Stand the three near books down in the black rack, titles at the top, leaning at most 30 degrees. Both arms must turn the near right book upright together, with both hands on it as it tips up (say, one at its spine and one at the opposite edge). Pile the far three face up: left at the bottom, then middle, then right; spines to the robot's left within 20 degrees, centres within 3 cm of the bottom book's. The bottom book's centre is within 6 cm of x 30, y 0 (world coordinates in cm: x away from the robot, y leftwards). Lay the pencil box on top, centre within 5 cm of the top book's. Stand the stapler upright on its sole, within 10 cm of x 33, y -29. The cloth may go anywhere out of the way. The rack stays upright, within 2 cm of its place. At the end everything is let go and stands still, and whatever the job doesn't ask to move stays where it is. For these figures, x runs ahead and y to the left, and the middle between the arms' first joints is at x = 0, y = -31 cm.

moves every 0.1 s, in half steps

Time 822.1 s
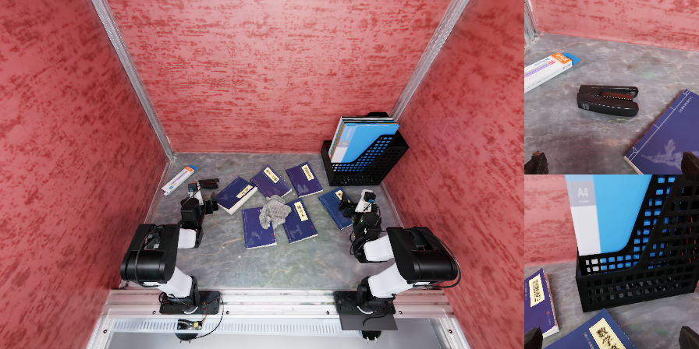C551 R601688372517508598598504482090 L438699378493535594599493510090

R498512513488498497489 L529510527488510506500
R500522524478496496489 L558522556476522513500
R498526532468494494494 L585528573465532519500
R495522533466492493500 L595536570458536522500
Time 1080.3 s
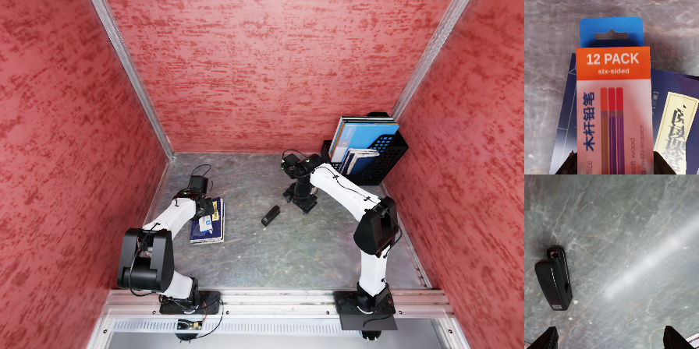C551 R538687355499600500572501431069 L440706360488592538595500530047

L495488496521486508490
L491494514519488507490
L489500523519490507490
L489504528517492506490
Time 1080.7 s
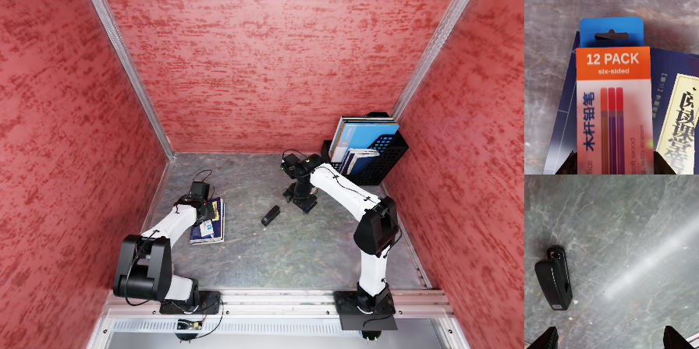C551 R538687355499600500572501431069 L441708357486591540594500533047

L489502528514494507490
L491500529514494507490
L489506528513494506490
L489512523512494508490
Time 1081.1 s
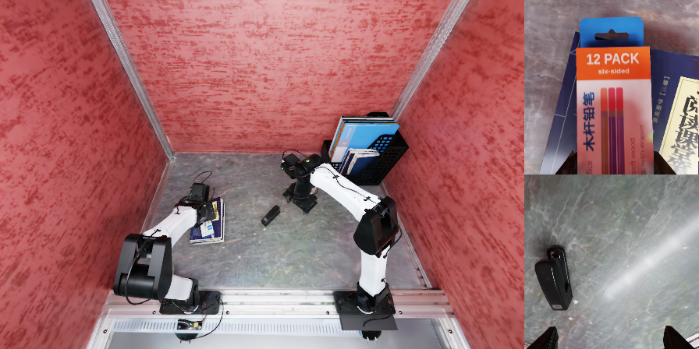C551 R538687355499600500572501431069 L441710358486590541594499534047

L489510523510496507490
L491506524512496508490
L491502524510496507490
L491502520510496507490
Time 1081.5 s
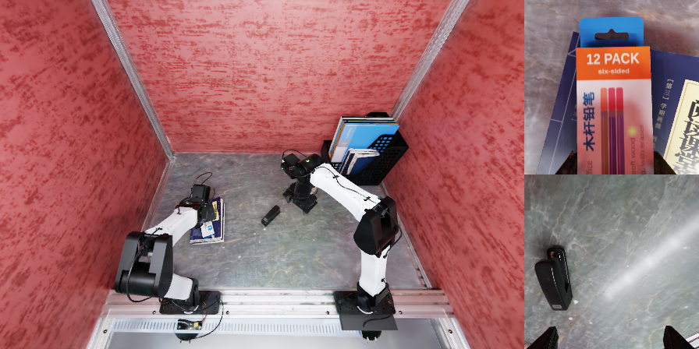C551 R538687355499600500572501431069 L440711359486590542594499534047

L491500518508496506490
L490500517508496506490
L490500515506496505490
L490500515506496505490
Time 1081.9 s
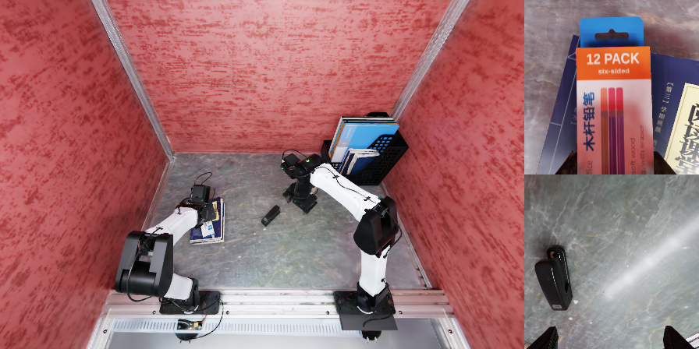C551 R538687355499600500572501431069 L440712359485589543594499534047

L491500514506496505490
L493498510505496504490
L497496507
L497496505
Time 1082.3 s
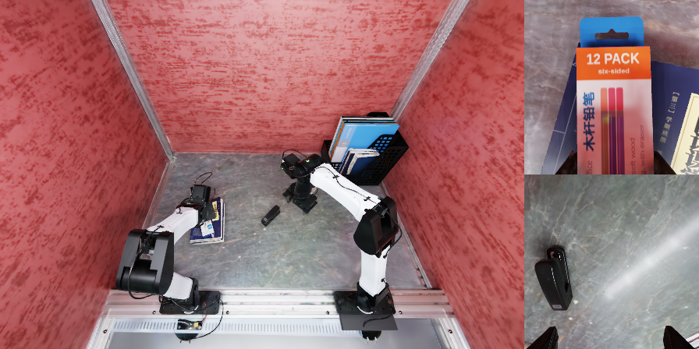C551 R538687355499600500572501431069 L439712360483588544593500536047

L500496504
L503496504
L501496503
L501498503
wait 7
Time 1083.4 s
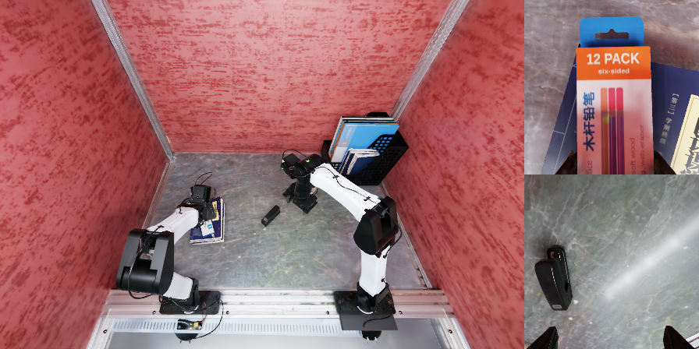C551 R538687355499600500572501431069 L439712361482588544593501536047

L501498503500500500528
L501496503500500500528
L501496503500500500520
hold
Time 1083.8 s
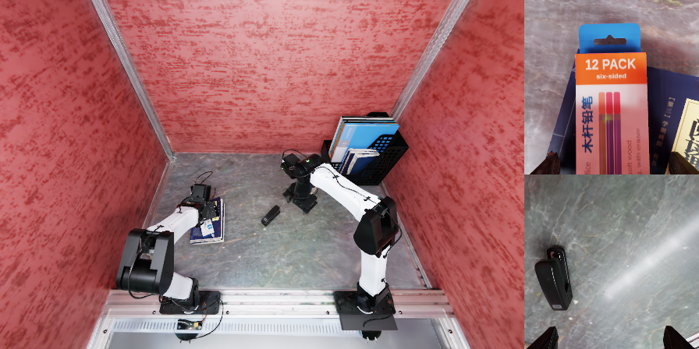C551 R538687355499600500572501431069 L439711361482587545593500536073

hold
L500502496
L500502496
L500502496
L500478496
L500452496
L501414498
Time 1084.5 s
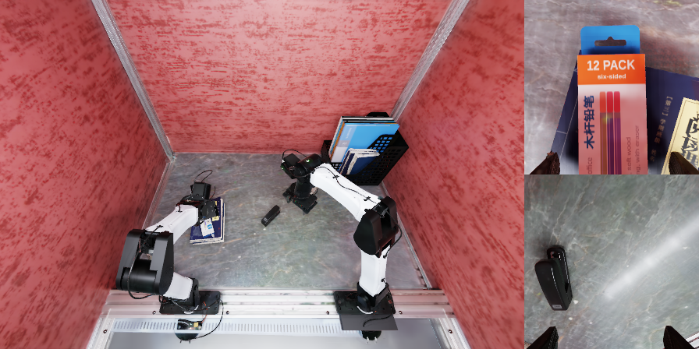C551 R538687355499600500572501431069 L439708362482588544593501536073

L499384497
L485378484
L472390467
L448412447491502500500
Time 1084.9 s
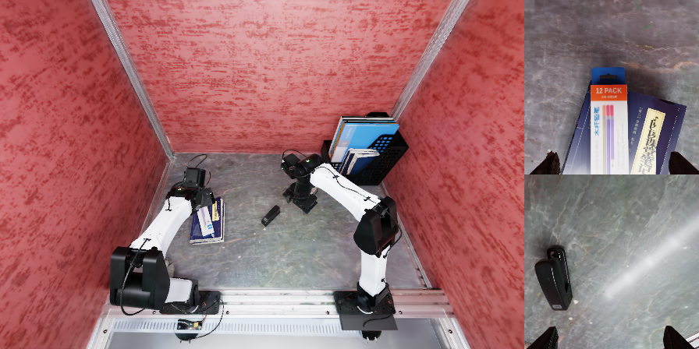C551 R538687355499600500572501431069 L437688364482585549593499537073

L431428436489502499500
L450458447489506499500
L481480465491510500500
L505498480494512499500
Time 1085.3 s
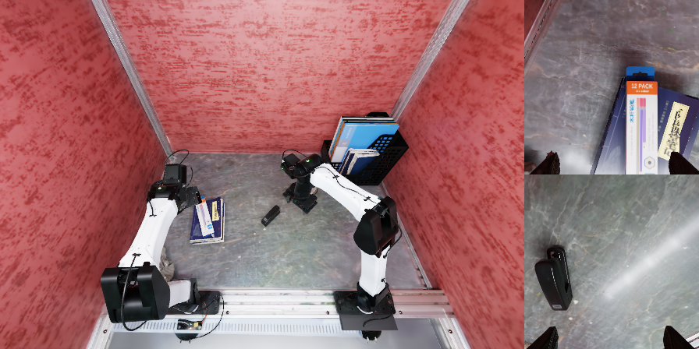C551 R538687355499600500572501431069 L428680358481587545592500539073

L508502488496508498500
L505498494499506497500
L504498495
L504496495
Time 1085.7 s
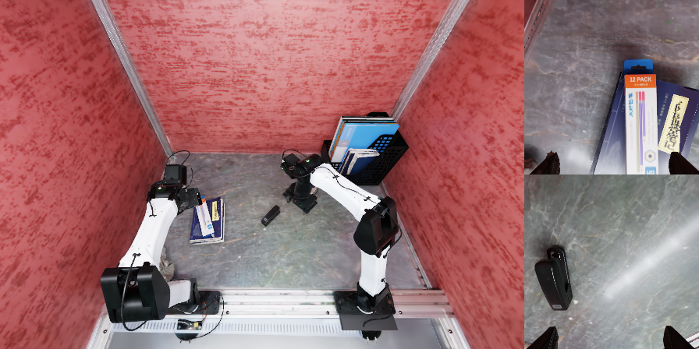C551 R538687355499600500572501431069 L429681357483588544593500536073

L504496497
hold
hold
hold
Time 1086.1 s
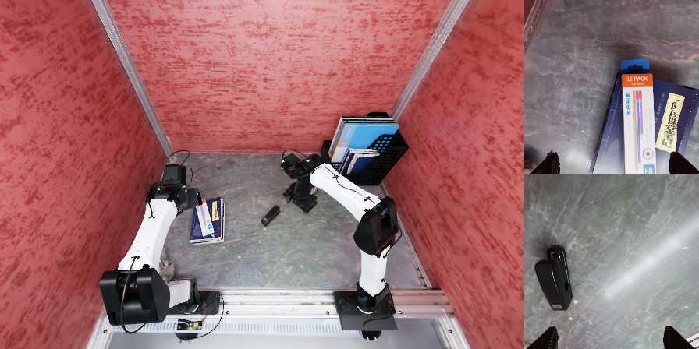C551 R538687355499600500572501431069 L430680356483588545594499535073

hold
hold
hold
hold
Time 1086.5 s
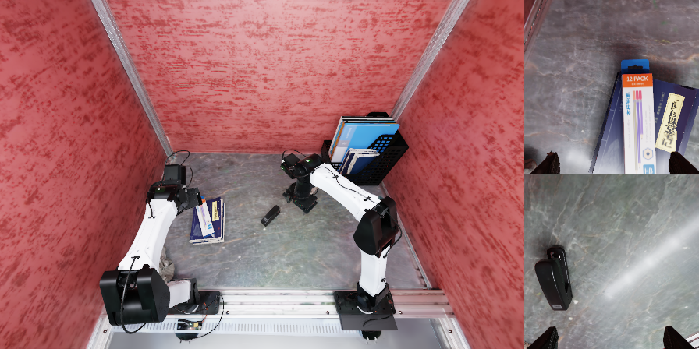C551 R538687355499600500572501431069 L430680356483588545594499535073

hold
hold
hold
hold
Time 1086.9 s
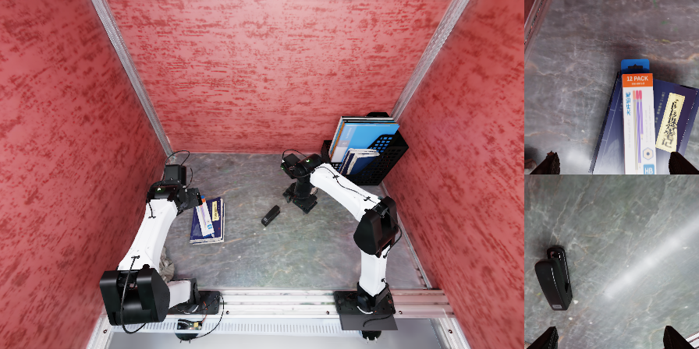C551 R538687355499600500572501431069 L430680356483588545594500535073

hold
hold
hold
hold
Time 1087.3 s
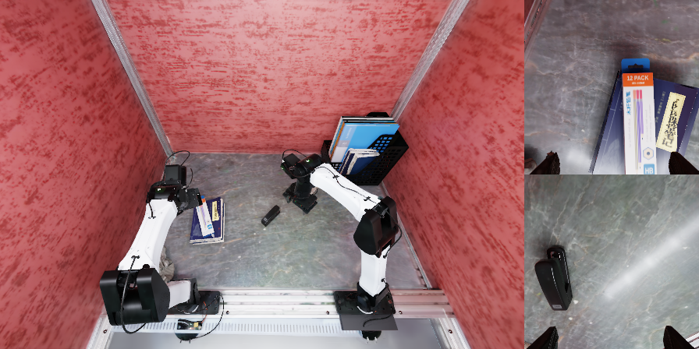C551 R538687355499600500572501431069 L430680356483588545594500535073

done
